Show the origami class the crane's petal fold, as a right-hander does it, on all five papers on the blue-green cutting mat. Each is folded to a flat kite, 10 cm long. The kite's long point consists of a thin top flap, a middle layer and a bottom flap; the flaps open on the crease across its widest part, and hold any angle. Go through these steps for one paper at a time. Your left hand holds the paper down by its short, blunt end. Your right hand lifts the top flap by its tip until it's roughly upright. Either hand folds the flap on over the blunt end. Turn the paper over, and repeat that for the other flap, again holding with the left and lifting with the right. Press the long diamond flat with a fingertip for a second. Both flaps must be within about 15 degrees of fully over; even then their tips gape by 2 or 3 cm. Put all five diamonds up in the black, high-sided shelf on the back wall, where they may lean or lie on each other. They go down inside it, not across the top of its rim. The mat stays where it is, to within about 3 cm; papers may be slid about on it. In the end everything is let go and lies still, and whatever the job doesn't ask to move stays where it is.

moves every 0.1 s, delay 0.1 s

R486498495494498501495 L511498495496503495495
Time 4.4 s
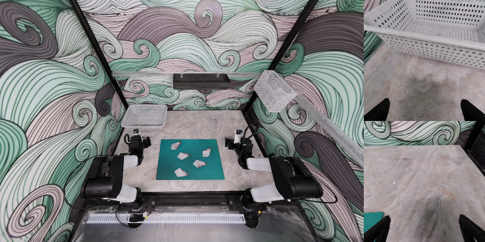C549 R598681362507544590600496495092 L424681357474547584595499530091

R472495490488497502495 L522496490493505491495
R468492489486497503490 L525492489492506489490
R465489488484497503490 L532488490492507487490
R467499484480499503490 L534491489490508485490
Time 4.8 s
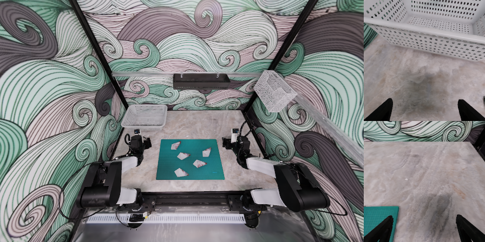C549 R589678361501550586600497500082 L429680354480554582596495527081

R472506481479500502490 L531496488490507486490
R471506479478500502490 L532497486488507485490
R471504478478500502490 L534497485487507484490
R475501482482500501490 L530494488490507486490
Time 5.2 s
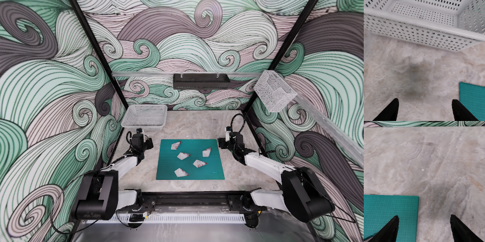C549 R578677357496565576600500505067 L437679351493563577597485521066

R472501481482499501490 L532493487490507485490
R471505479479500501490 L534494484489507484490
R476506482482500501490 L530493488491506487490
R474507481481499501490 L532492487491507486490
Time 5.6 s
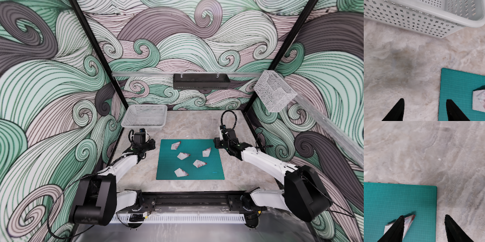C549 R566675353491576565600504509051 L446679347507571570595474517052

R471509479479499501490 L534492486490507485490
R474507482482498501490 L528492489493506487490
R470507482482498502490 L531492489492507486490
R470508478480498502490 L533493487491507485490
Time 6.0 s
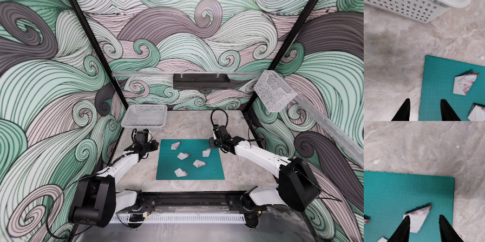C549 R557676350489585552599506511036 L453679344519576562592464515037

R463510478478497503490 L539493486490509483490
R459510477478496503490 L541495485489509482490
R463513476477496503490 L540499484487509482490
R466514476477497502490 L539501484487509482490
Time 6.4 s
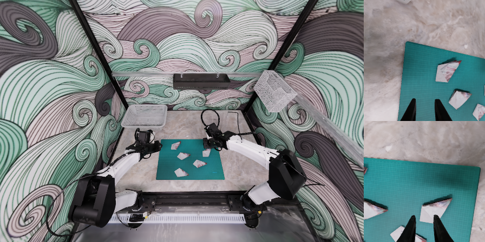C549 R546678346485592537599511514021 L463678340535577553587453512022

R468515476478497502491 L538501485487508483490
R469515476479497502492 L537500486488508483492
R472516477480497502494 L536500487489508483494
R474516479481497502495 L534500488490508484495
